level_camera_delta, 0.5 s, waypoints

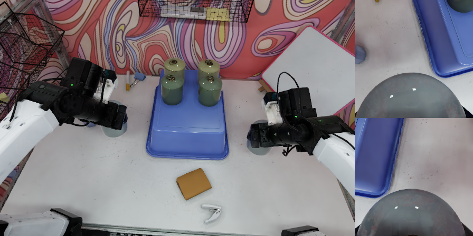R 266 564 402, -7 83 55, 99 0 13, 80. L -194 513 435, 17 83 53, 95 0 -31, 80. Camera 736, 0 77 64, 100 0 0

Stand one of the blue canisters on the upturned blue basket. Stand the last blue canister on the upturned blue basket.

R369394585503456500486 L659461568502511499486
